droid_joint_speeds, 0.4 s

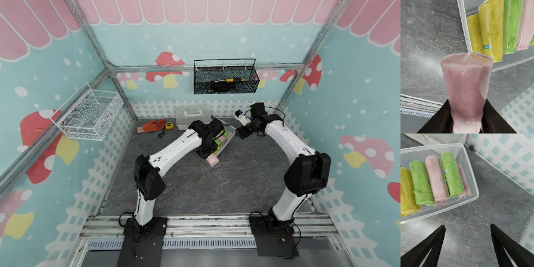R joints 9 106 95 -49 -7 -26, 459 -214 179, 48 19 -86, 55 -82 13, 79. L joints -46 116 116 -78 0 -82, 303 -1 172, 13 -14 -98, 60 -78 19, 39. Camera -54 42 797, 62 -1 -78, -1 -100 0

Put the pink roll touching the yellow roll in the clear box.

[-0.11, -0.14, -0.11, -0.05, 0.14, 0.02, 0.15, 0.21, 0.49, 0.83, -0.24, 0.02, -0.09, 0.75]
